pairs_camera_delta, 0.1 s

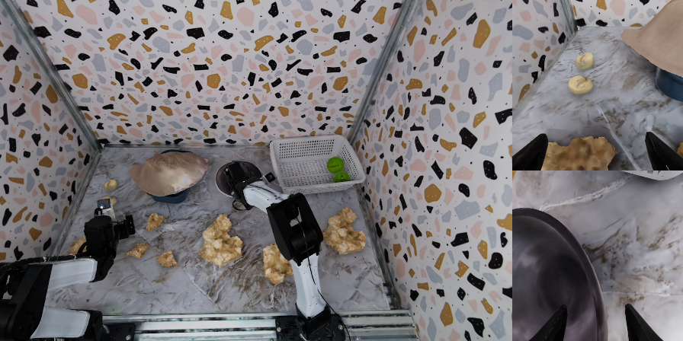R -25 92 1050, 9 11 99, 57 81 -14, 51. L -489 162 931, -32 -39 86, 95 -14 29, 90. Camera 930, 4 -63 -78

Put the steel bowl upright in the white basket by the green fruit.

R: position x=-1 y=-4 z=+2 rotation rx=+0.8 ry=-1.2 rz=-0.1 grip=-1
